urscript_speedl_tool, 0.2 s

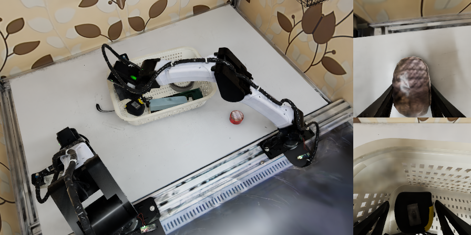R -176 766 594, -32 75 58, 88 1 48, 88. L -340 793 218, -48 86 -18, -33 1 94, 59. Camera 811, 0 86 51, 100 0 0

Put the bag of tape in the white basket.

speedl(in_tool([0.045, 0.017, -0.095, 0.26, -0.14, -0.57]), a=5) # right
rq_move(12) # right
speedl(in_tool([-0.007, 0.038, -0.093, -0.12, -0.07, 0.18]), a=5) # left
rq_move(134) # left
